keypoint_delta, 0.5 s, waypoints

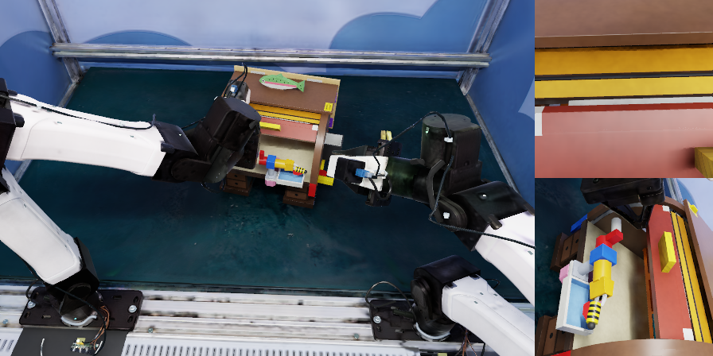R 123 483 475, -74 33 58, 17 -75 64, 27. L -50 526 595, 21 45 87, 97 4 -25, 0. Camera 686, 0 74 68, 100 0 0

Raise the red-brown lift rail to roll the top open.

R500500500499503497501496503 L509475519500510494500511494
